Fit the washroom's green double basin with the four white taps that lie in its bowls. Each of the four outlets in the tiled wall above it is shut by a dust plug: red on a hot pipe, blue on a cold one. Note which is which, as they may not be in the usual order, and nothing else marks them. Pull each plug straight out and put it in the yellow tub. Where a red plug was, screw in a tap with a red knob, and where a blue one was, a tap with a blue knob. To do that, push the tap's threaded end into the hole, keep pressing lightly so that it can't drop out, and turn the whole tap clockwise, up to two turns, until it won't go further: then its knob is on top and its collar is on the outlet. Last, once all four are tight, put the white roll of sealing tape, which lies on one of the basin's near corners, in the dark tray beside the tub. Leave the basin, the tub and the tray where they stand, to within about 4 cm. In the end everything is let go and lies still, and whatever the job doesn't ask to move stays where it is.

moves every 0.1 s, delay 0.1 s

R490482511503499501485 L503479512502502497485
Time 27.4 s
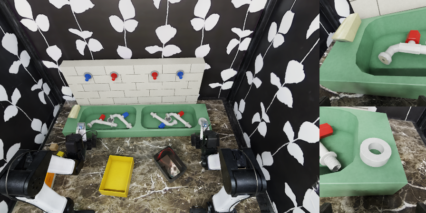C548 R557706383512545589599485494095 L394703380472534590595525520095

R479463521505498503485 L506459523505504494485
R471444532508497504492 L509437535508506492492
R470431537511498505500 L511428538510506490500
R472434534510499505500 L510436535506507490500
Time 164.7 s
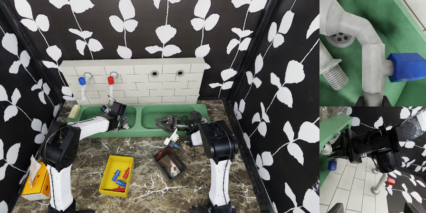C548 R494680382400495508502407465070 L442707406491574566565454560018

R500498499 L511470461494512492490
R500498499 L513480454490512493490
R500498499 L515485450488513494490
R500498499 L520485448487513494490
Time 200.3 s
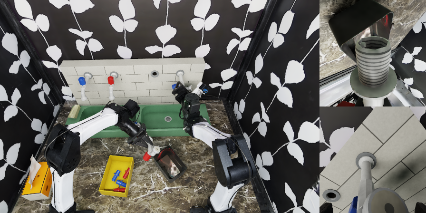C548 R528650417499503600574567498094 L490685349569565469571443541018

R501492498503498413500
R501492498503498412500
R501492498503499412500
R501492498503499412500
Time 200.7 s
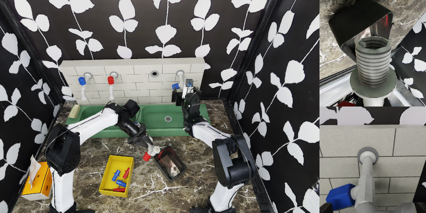C548 R528652417497502600600492503094 L490685349569565469571443541018

R501492498503498413500
R499493500503498433500
R496494501503498453500
R493495502503498470500
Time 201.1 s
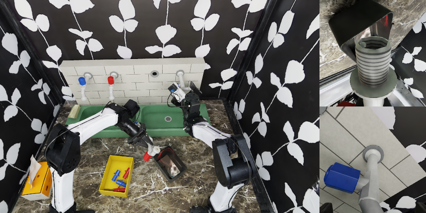C548 R529654417496502600567426505094 L490685349569565469571443541018

R492495503503498479500
R491496503503498486500
R494498503503499467481
R497500503503499448481
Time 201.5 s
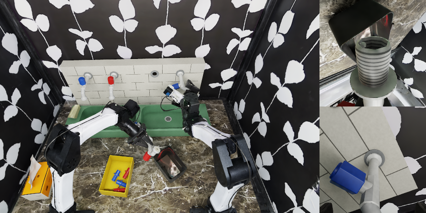C548 R528653417494502600548412504090 L490685349569565469571443541018

R498500503503499432466
R498501503503499424476
R500500504503499443471
R501500504502499464483
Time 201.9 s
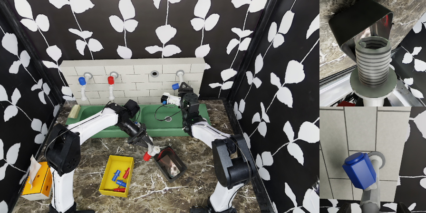C548 R529653417493503600492400502049 L490685349569565469571443541018

R501500504502499481460
R500500503502499490463
R499500503502499495480
R499500503502499497481
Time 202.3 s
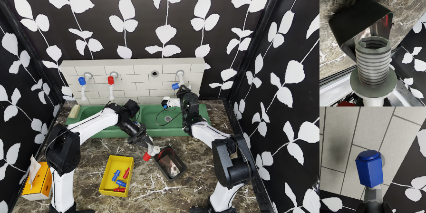C548 R529653417493503600470405501021 L490685349569565469571443541018

R500500503501499499481
R500500504501499522490
R500500504501500545490
R500500504500500565490
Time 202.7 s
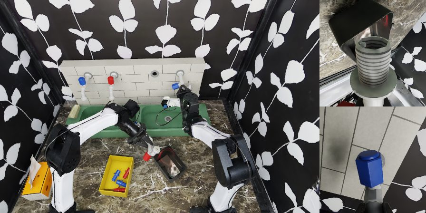C548 R529653417493503600477403501021 L490685349569565469571443541018

R501500504500500575490
R501500504500500578490
R502500504500501579490
R502500504500501576490
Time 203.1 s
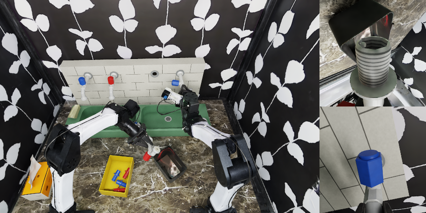C548 R527653417493502600541409504021 L490685349569565469571443541018

R503500504499501574490
R503501504499501569490
R503501504499501566490
R502501504499501563490
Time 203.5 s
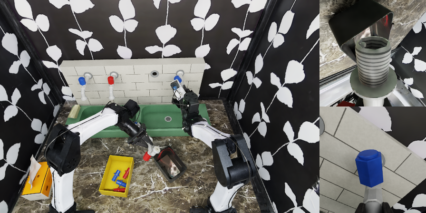C548 R525652417494501600588453506021 L490685349569565469571443541018

R503501504499501561490
R503501504499502560490
R503500504500502561490
R503499504500502549490
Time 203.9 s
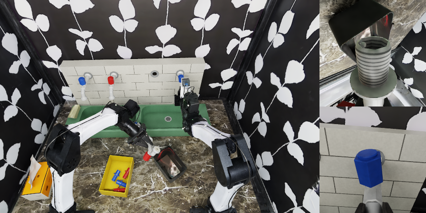C548 R525651417495501600600500505021 L490685349569565469571443541018

R503499504500502536490
R502499504500502526490
R502499503501502522490
R502499504501502520490
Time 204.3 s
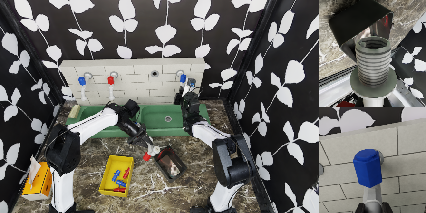C548 R525650417495502600598519505021 L490685349569565469571443541018

R502499504501502520490
R502499503501502520490
R502499503501502520490
R502499503501502519490
R502499503501502519490
R502499503501502519490
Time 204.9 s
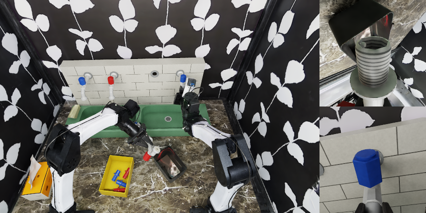C548 R525650417495502600598520504021 L490685349569565469571443541018

R502499503501502519490
R502499503501502519490
R502499503501502508536
R502499503501502497536
R502499503501501494529
R500501503501500493500
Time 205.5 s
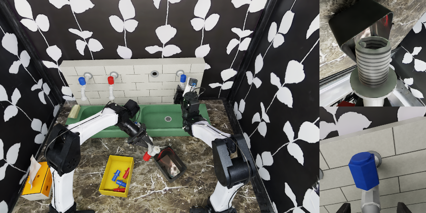C548 R526650418497501600597524503055 L490685349569565469571443541018

R499503487501499494500
R499503472501499495500
R500503458500499496500
R500495462502499497500
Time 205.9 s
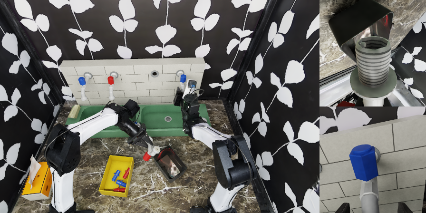C548 R526652414497503600598520502056 L490685349569565469571443541018

R502490465503499491500
R502497467501498484500
R501506466499496476514
R499507467498495471514
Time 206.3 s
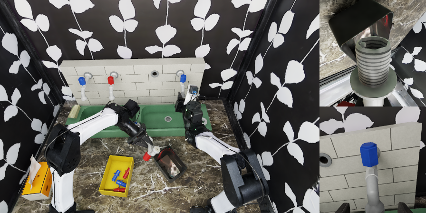C548 R527649403496500600599515504059 L490685349569565469571443541018

R496508467498495468508
R492512467497494467500
R490515466496493466500
R491517466496494465500
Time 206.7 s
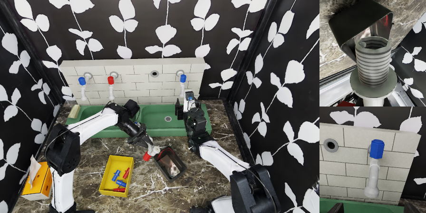C548 R526649393492501600599489508070 L490685349569565469571443541018

R491517465496494465500
R491518464496494465500
R490520463496495465500
R489522463497495465500
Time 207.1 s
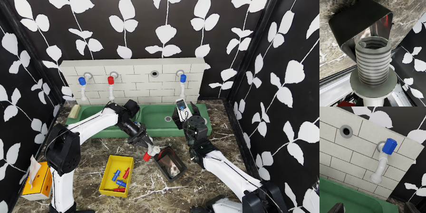C548 R523650382486503599591462514070 L490685349569565469571443541018

R488524463496495464500
R489524463496496464500
R489523463497497464500
R490524463497497464500
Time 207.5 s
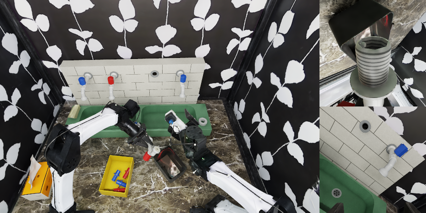C548 R518652370480507598575437520070 L490685349569565469571443541018

R491526463497498464500
R492526464498498464500
R492527464498498464500
R492526465498499463500
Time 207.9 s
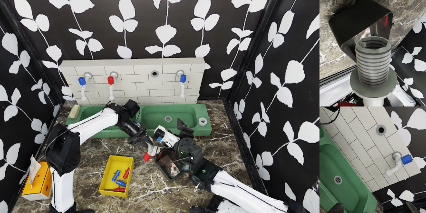C548 R512655357476512596553418523070 L490685349569565469571443541018

R492525466499499463500
R493524467500500463500
R494520469501500464500
R493517470501500465500
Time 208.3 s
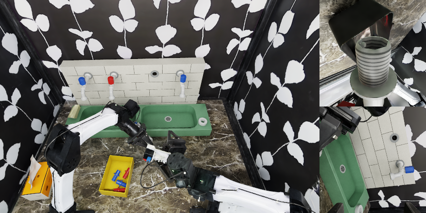C548 R506660344473519595524406525070 L490685349569565469571443541018

R492513471502500466500
R493511472502500467500
R494513473503500467500
R496514475503500467500
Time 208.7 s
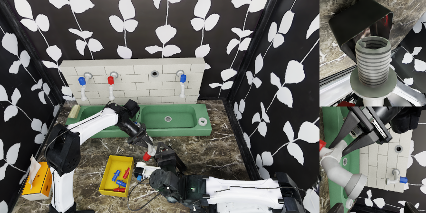C548 R500663333474524594493403523070 L490685349569565469571443541018

R497514477503500467500
R499513479503500467500
R501512481503499467500
R504511485503499469500
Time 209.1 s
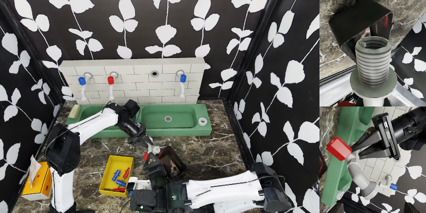C548 R494666325478529593465408520070 L490685349569565469571443541018

R508509491503499474500
R509507493503499476500
R508505494502498477500
R504504494502497477500
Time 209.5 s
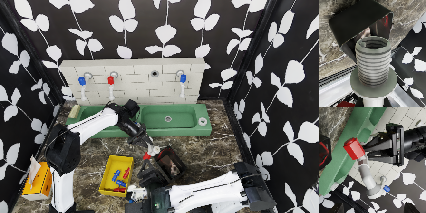C548 R493668320482532593447417518070 L490685349569565469571443541018

R505504497502498480500
R506506497502497478500
R505507497501497474500
R504507497501496475500
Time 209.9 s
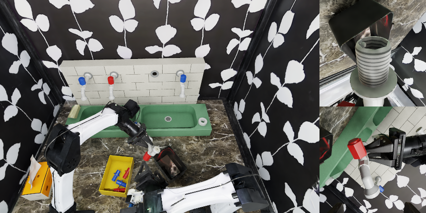C548 R492668319484533593437424516070 L490685349569565469571443541018

R505507499500495470500
R507509501499494467500
R507508501499495471500
R508508502499497477500
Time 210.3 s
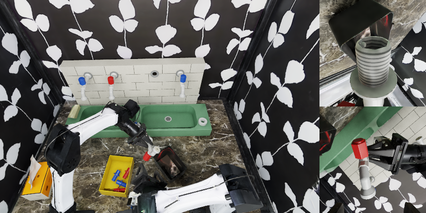C548 R491669318486534593424436512070 L490685349569565469571443541018

R509507502499498483500
R509506502499499486500
R509506501499499487500
R509505501499500488500
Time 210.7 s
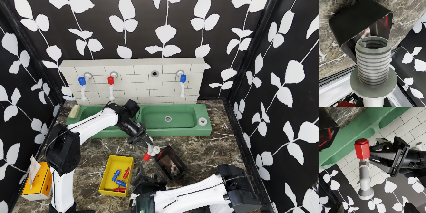C548 R491669318487535593419442510070 L490685349569565469571443541018

R508505501499500490500
R506504501499500493500
R504502501500500496500
R502501501
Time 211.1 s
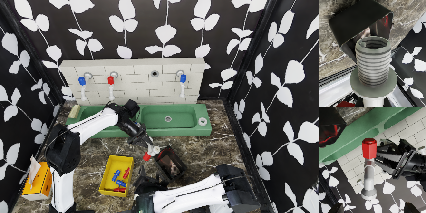C548 R493670318489537593414450510070 L490685349569565469571443541018

hold
hold
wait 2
R502506513499501502509
R503511525498502503509
